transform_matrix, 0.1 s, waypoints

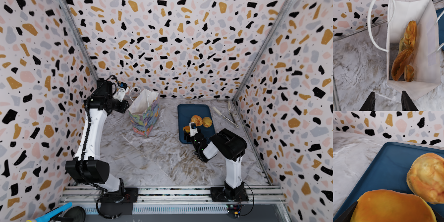R 403 -124 50, 95 20 -25, 22 -97 6, 75. L 392 280 318, 64 -23 -73, -38 -93 -4, 34. Camera -133 64 896, 64 -2 -77, -1 -100 2
right matrix: 0.235 0.221 0.946 0.403 0.116 -0.973 0.198 -0.124 0.965 0.063 -0.255 0.050; gripper: 0.075
left matrix: 0.670 -0.377 0.640 0.392 -0.301 -0.925 -0.230 0.280 0.679 -0.038 -0.733 0.318; gripper: 0.034

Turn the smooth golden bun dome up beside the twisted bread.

right matrix: 0.287 0.288 0.914 0.423 0.315 -0.929 0.194 -0.106 0.905 0.232 -0.357 0.076; gripper: 0.068
left matrix: 0.677 -0.381 0.630 0.392 -0.300 -0.924 -0.236 0.281 0.672 -0.030 -0.740 0.317; gripper: 0.035
